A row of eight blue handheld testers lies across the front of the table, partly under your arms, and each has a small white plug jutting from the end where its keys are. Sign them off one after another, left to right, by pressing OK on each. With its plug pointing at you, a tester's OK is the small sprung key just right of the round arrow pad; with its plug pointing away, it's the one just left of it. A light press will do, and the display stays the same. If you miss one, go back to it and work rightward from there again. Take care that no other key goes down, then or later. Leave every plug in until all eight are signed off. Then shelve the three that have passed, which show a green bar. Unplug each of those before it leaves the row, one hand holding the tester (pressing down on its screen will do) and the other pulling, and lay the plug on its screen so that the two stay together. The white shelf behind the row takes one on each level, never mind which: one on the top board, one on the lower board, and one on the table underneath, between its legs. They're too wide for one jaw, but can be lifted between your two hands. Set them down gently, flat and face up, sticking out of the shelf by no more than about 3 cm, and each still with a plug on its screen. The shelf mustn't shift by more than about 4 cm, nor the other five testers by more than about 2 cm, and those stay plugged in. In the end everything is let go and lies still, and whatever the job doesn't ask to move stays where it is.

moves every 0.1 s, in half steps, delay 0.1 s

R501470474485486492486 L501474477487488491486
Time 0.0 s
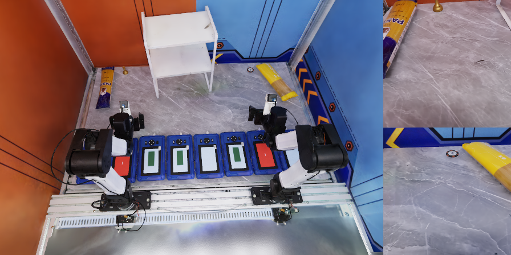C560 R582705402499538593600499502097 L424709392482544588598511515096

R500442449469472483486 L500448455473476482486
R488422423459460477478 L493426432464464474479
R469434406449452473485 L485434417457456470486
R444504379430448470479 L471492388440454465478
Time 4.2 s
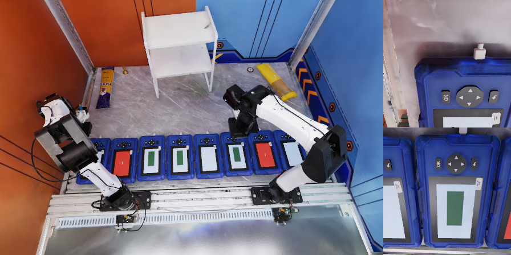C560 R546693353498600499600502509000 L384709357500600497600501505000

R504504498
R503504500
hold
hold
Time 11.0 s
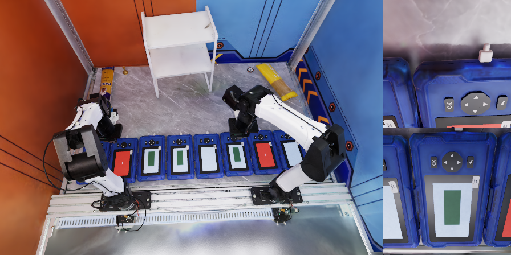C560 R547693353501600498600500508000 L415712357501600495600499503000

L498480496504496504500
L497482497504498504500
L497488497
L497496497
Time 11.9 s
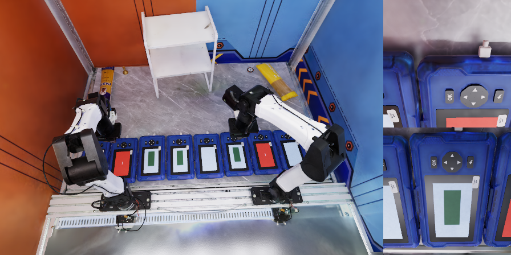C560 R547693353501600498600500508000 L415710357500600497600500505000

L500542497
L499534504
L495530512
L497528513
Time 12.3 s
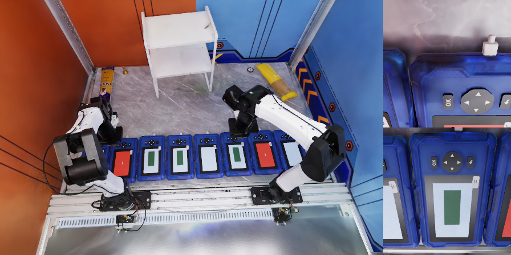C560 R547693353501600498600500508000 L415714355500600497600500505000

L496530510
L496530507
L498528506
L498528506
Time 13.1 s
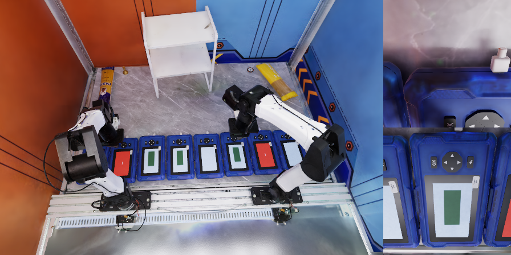C560 R547693353501600498600500508000 L415719356500600498600500505000

L499512504
L499512501
L499512501
L499510501
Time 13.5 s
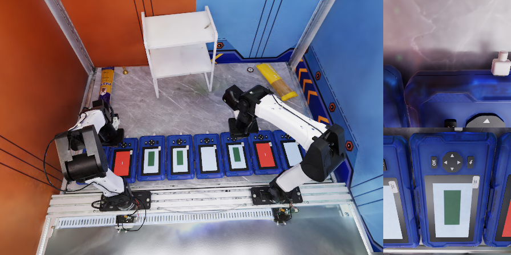C560 R547693353501600498600500508000 L415719356500600498600500505000

L500508500
L500508500
L500508500
L500508500
L500508500
L500508500
L500508500
L500508500
L500508500
L500508500
L500486500
L500464500
L534440506
L570420514
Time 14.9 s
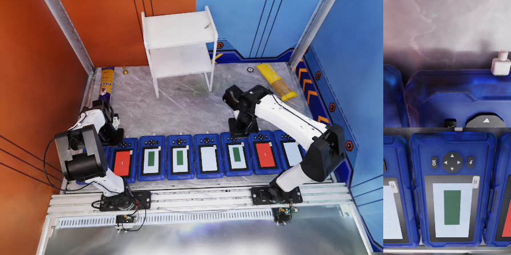C560 R547693353501600498600500508000 L415719356500600497600500506000

L612432519
L634450517503494500500
L640470514500488500500
L637478517501484499500
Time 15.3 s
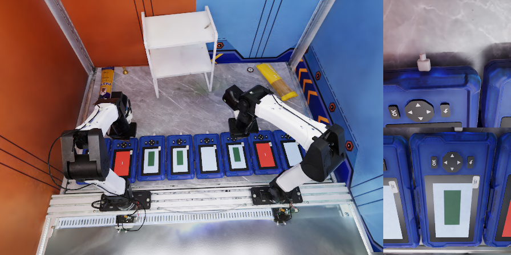C560 R547693353501600498600500508000 L432712360499600497600501499000

L590480519501482499500
L545484510501482499500
L512482505501484499500
L503482503503490500500
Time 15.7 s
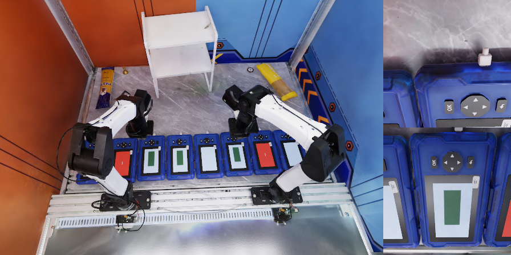C560 R547693353501600498600500508000 L446712361499600497600501504000

L503482503503494500500
L503482503
L502484504
L501486501
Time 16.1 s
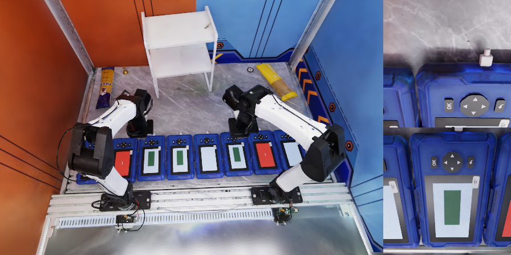C560 R547693353501600498600500508000 L446711362499600497600501506000

L501490501
L500492500
L500494503
L500496503
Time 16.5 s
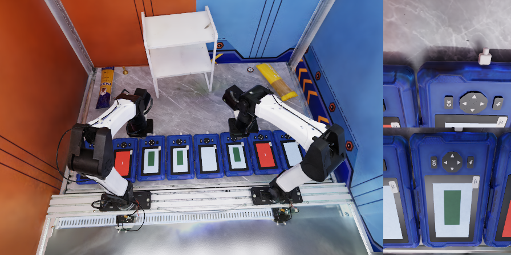C560 R547693353501600498600500508000 L446710362499600497600501507000

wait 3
L498518493
L496532489
L495542482500502500500
L496542483
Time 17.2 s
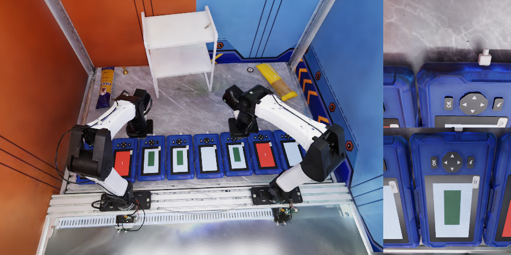C560 R547693353501600498600500508000 L446712360499600498600501507000

L498536493
L500532500
L499532499
L498532496
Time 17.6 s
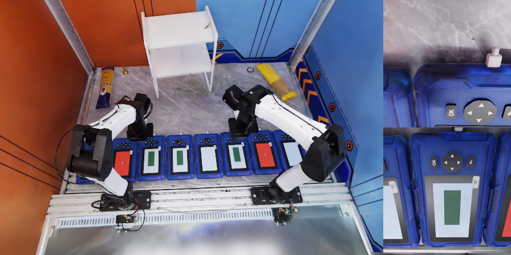C560 R547693353501600498600500508000 L446715360499600499600501507000

L498532496
L500534494
L498536493
L498534490494502500500
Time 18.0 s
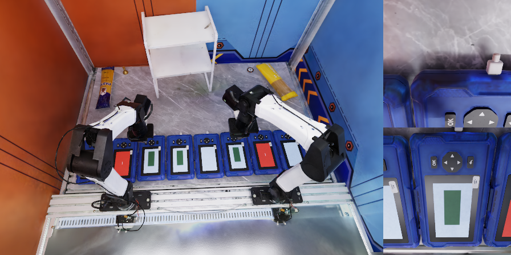C560 R547693353501600498600500508000 L446717360500600501600500507000

L498530490494502500500
L498526490494502500500
L499524489494502500500
L498524487493502502500
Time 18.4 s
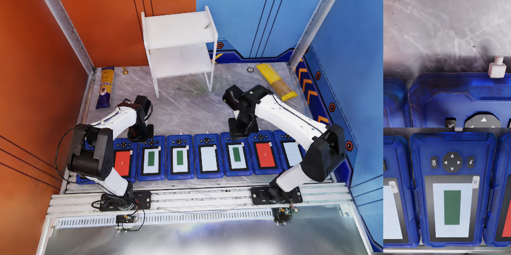C560 R547693353501600498600500508000 L446718361500600501600500507000

L498524487492502501500
L499518489494502500500
L501510493
L499508492
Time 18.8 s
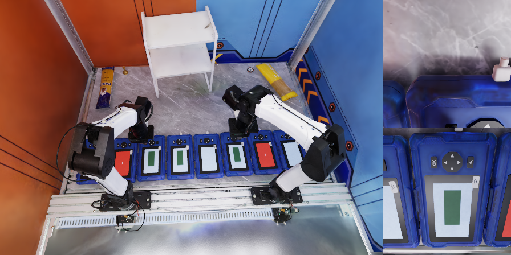C560 R547693353501600498600500508000 L446720360499600499600501506000

L499510492
L499510492
L499508492
L499508492
L499508492
L499508492
L499508492
L499510492
L499486492
L499464492
L535442496
L568420502
L608430510
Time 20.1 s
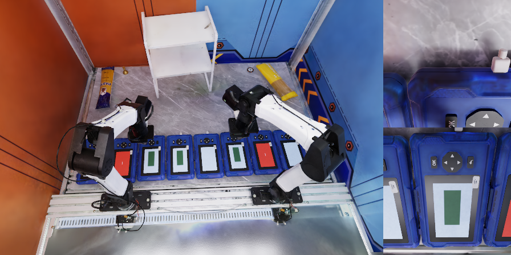C560 R547693353501600498600500508000 L450715360499600498600501504000

L628454509
L631482503494488500500
L631496503493484502500
L587494505496482502500
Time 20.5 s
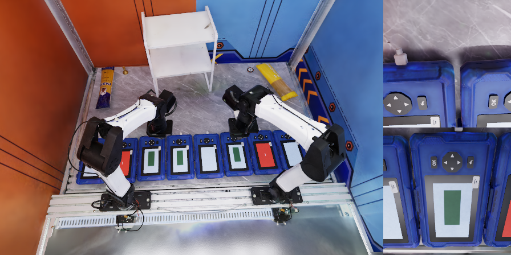C560 R547693353501600498600500508000 L472711362499600498600501500000

L543488503499484499500
L508486499499486499500
L497486500499488499500
L500486503500492500500
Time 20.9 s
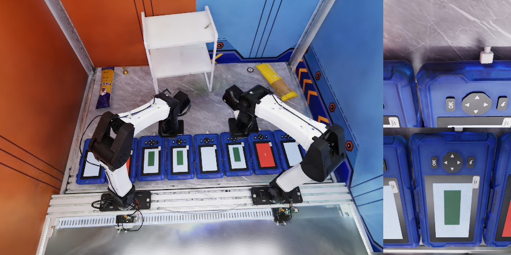C560 R547693353501600498600500508000 L477711362498600498600502504000

L500486503500494500500
L502488504
L500492503
hold
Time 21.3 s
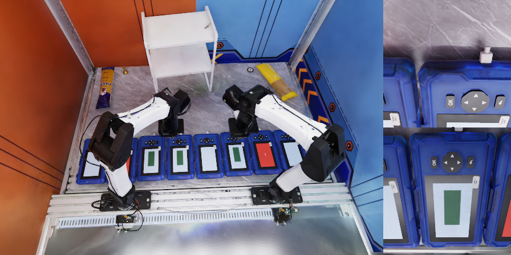C560 R547693353501600498600500508000 L477710362499600498600502506000

hold
hold
hold
hold
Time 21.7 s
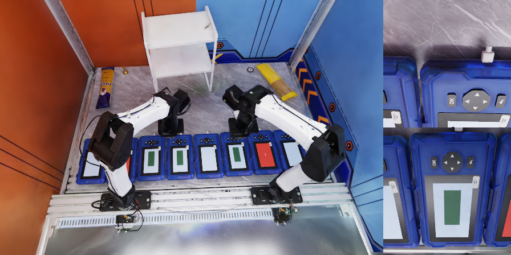C560 R547693353501600498600500508000 L477710362498600498600502507000

L501518496
L499532492
L498542487501502499500
L498540487
L502534494
L504528501
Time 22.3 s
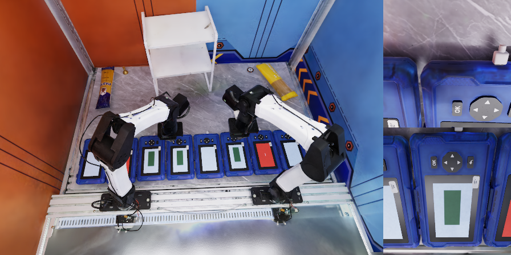C560 R547693353501600498600500508000 L476715361498600497600502507000

L503528500
L503528497
L502530494
L502532494
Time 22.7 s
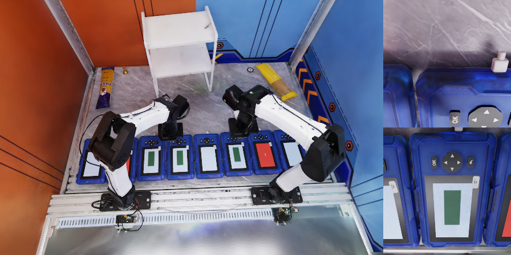C560 R547693353501600498600500508000 L477716362499600499600501507000

L501534493
L499530492
L499524492
L499520492
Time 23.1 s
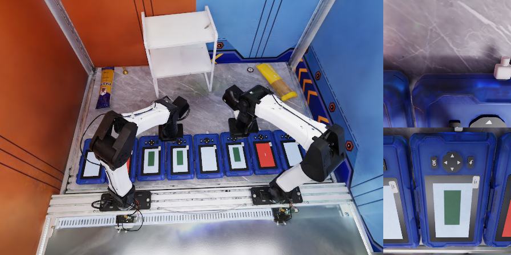C560 R547693353501600498600500508000 L477719362500600499600500507000

L499518492
L498518490
L498514493
L497510495
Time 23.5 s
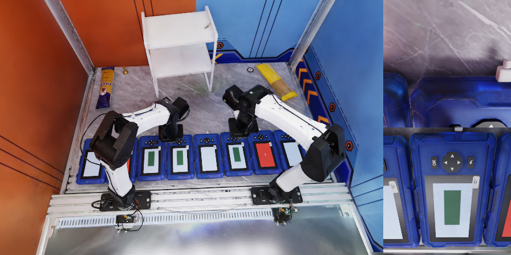C560 R547693353501600498600500508000 L477719362500600500600500507000

L497510495
L497510495
L497510495
L495510493
L495510493
L495510493
L497510492
L497510492
L495510493
R464518511 L495488493
R425536522 L495466493
R393552533 L494426495503502503500
R381556541503504503500 L490386496510502501500
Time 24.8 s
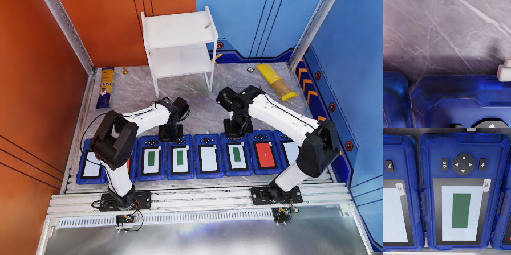C560 R541697354502600496599498511000 L476719361499600498600501507000

R381552544506508505500 L456376496518502500500
R380548546505508507500 L419384489526502501500
R381548544505508507500 L385418479526504504500
R382552543503508505500 L362454474522504509500
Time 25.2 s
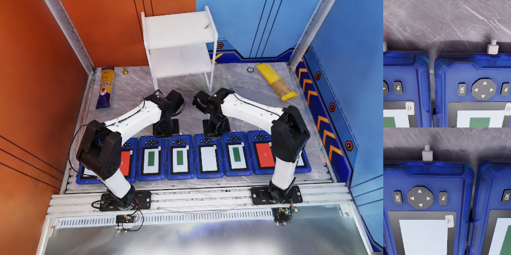C560 R519708361502600497599498511000 L468703359501600508600498508000

R421536526503508503500 L362472474522506509500
R460518512501506501500 L370472481523510507500
R492500503 L373468486526512507500
R500494503 L376466489529514507500
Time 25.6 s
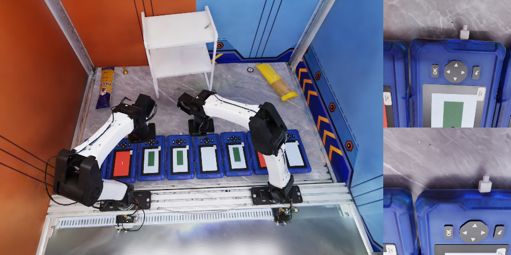C560 R510713364501600498600499509000 L445701353499599515599500512000

R500496503 L378470490529516507500
L382472489529518507500
L385470491529520504500
L388470494530524505500
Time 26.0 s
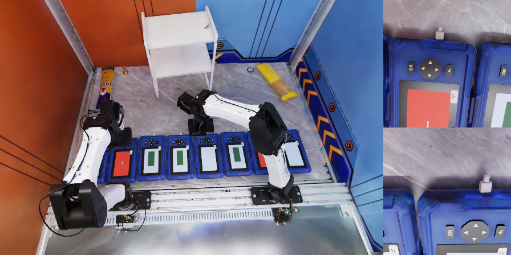C560 R509712364501600498600499508000 L423699349496597524599500516000

L431472503524526506500
L475478513519528506500
L507478519514526505500
L507480517513518503500
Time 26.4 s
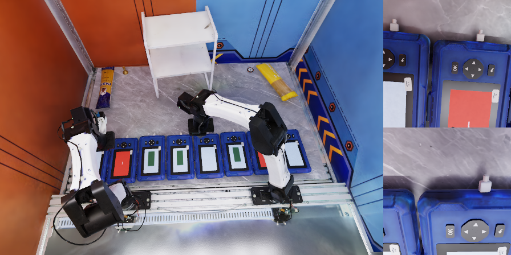C560 R509712364501600498600499508000 L414698347497596529599500510000

L505480515513512503500
L504480514513508503500
L502482513510506504500
L501486508509502502500
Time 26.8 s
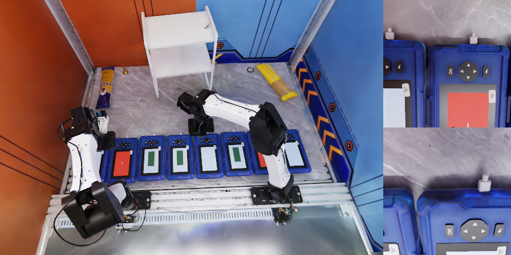C560 R510712364501600498600499508000 L415696349498594533600500506000

L499492507
L498494506
L497496503
L499496501
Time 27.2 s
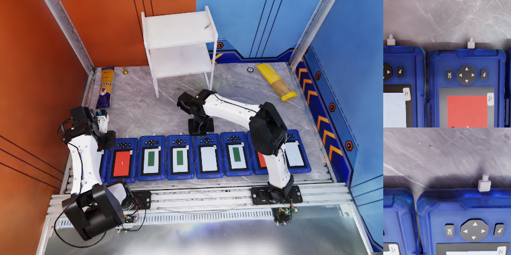C560 R510712364501600498600499508000 L415696349498594535600501505000

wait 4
R503518497
R502532494
R504542493
R505536494
R500532497
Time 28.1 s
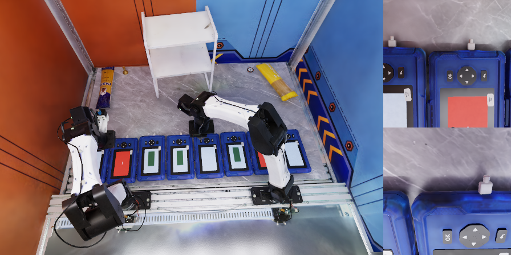C560 R510715363502600497600499508000 L415695349497594535600501505000

R499532499
R503534497
R504534496
R503532497
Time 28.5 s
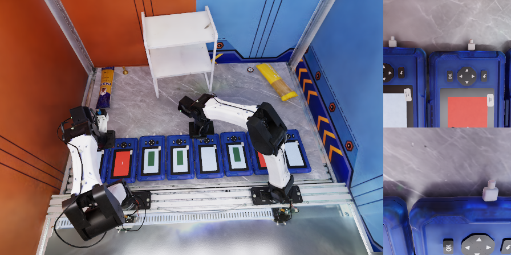C560 R510718363501600498600500508000 L415695350497594535600501505000

R501532496
R503534497
R504532496
R504524496
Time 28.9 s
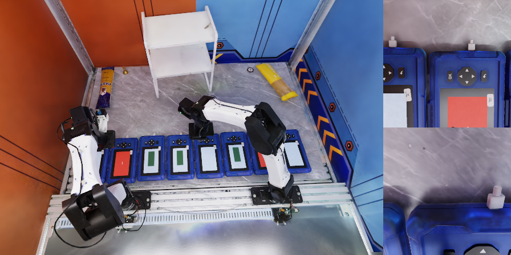C560 R510721364500600498600500508000 L415695350497593535600501505000

R504518496
R505518494
R504518496
R504518496
R505516494
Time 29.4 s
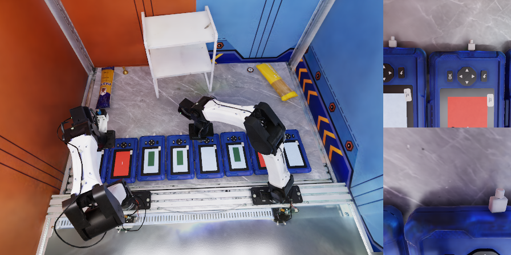C560 R510721364500600498600500508000 L415695350497593535600501505000

R505516494
R507516493
R507516493
R507516493
R507516493
R507516493
R507516493
R507494493
R507472493
R537446498
R571422501
R612426503499498501500
R642440508
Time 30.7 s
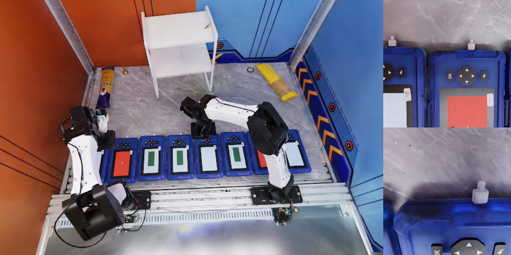C560 R515718364501600497600499507000 L415695349497594535600501505000

R652464503499494501500
R643480504499490501500
R589484502502488504500
R538482502504486504500
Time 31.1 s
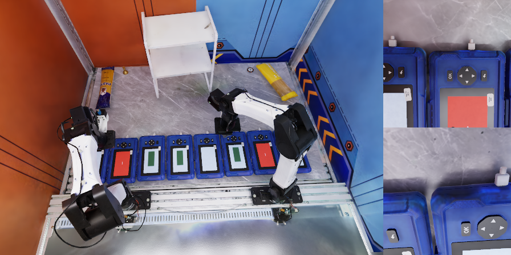C560 R542714365502600495600498502000 L415695349497594535600501505000

R500480503506486505500
R492484501506488505500
R494484500506492505500
R494484500506492505500
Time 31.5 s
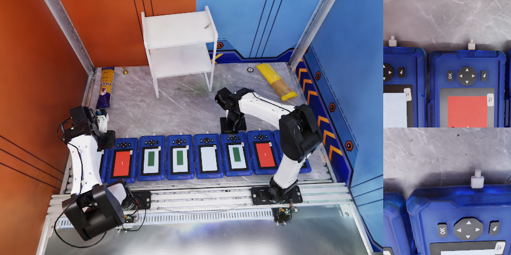C560 R543713366502600496600499506000 L415695349497594535600501506000

R496484499504494504500
R497490497
R500496497
hold
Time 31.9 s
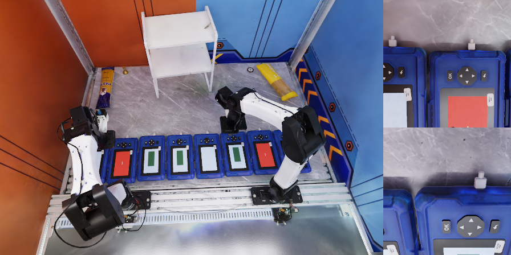C560 R542711366500600498600500508000 L415695349497594535600501506000

hold
R501518496
R501534496
R501542496
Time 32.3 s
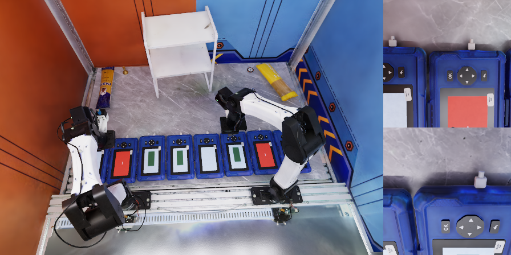C560 R543713365501600497600500509000 L415695349497594535600501506000

R497532503
R493528507
R492526509
R495528506
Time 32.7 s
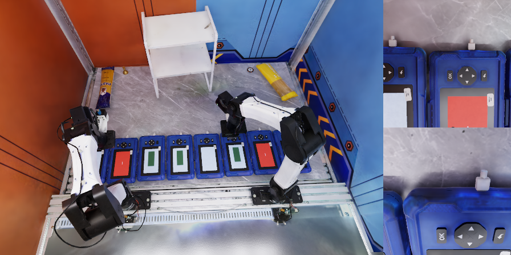C560 R543716365500600498600500509000 L415695349497594535600501506000

R496528504
R496532504
R497534503
R499536501
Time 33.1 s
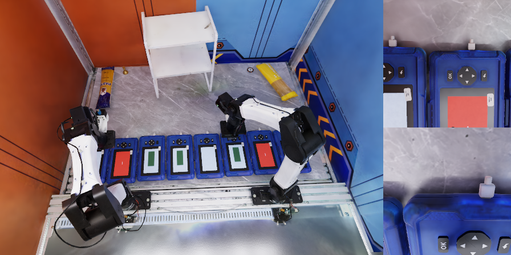C560 R542719365499600499600501509000 L415695349497594535600501506000

R499528501
R499522501
R499518501
R499518501
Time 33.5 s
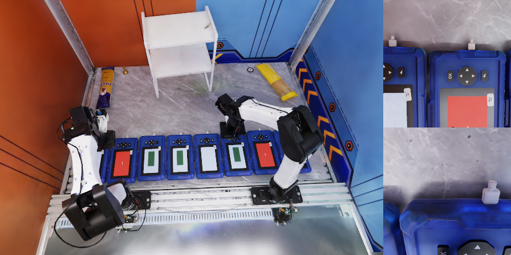C560 R542720365499600500600501509000 L415695349497594535600501506000

R500518500
R500516500
R499514499
R500508500
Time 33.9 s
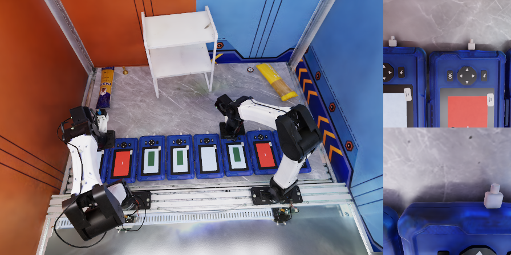C560 R542721365499600499600501509000 L415695349497594535600501506000

R500508500
R500508500
R500508500
R500508500
R500508500
R500508500
R500508500
R500508500
R500508500
R500486500
R500464500
R533440502
R567420503
R608430505
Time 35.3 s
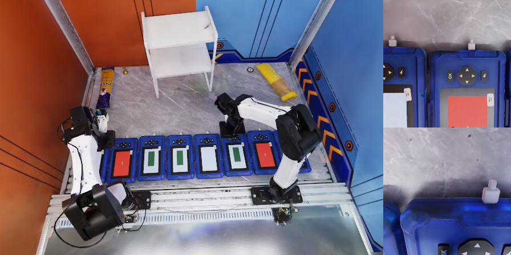C560 R545718365500600496600500508000 L415695349497594535600501506000

R634444509
R641466504
R641486494499492499500
R592488493500488500500
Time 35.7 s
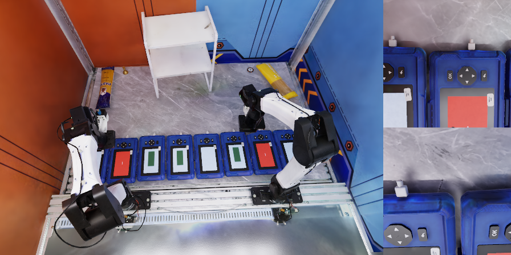C560 R567713368499600497600501503000 L415695349497594535600501506000

R546484493503486500500
R508482494504486501500
R502482494504490501500
R502482494503494500500
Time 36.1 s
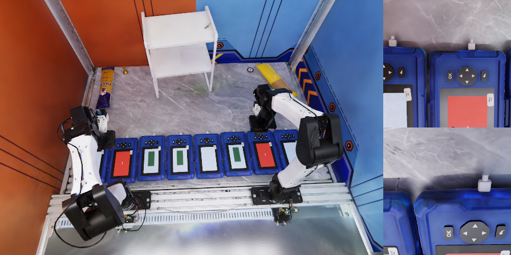C560 R573713368499600496600501506000 L415695349497594535600501506000

R502482494
R502484494
R501490496
R501496499
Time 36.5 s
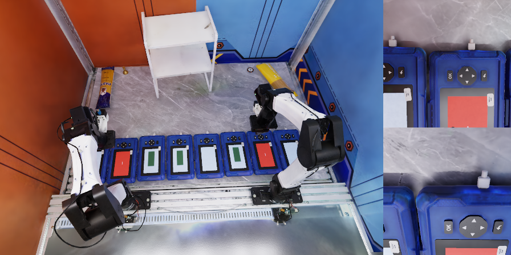C560 R573711367499600497600501508000 L415695349497594535600501506000

hold
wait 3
R500518500
R500532500
R501544499
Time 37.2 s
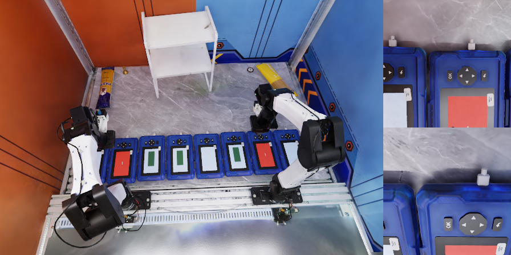C560 R573712367499600497600501508000 L415695349497594535600501506000

R500538503
R499534507
R499532510
R499534507
